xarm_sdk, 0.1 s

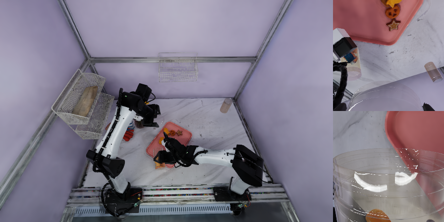R 172 106 82, 9 71 -70, 16 -70 -69, 63. L 310 108 297, 19 -47 -86, 95 -13 28, 66. Camera -118 67 899, 63 -1 -78, -2 -100 0
right.set_servo_cartesian([172.0, 105.9, 81.7, -135.1, -10.2, 3.2])
right.set_gripper_position(569)
left.set_servo_cartesian([310.1, 107.9, 296.9, 162.2, 24.9, 74.7])
left.set_gripper_position(600)

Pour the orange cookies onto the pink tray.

right.set_servo_cartesian([170.0, 116.1, 77.9, -136.3, 9.3, -10.4])
right.set_gripper_position(462)
left.set_gripper_position(455)
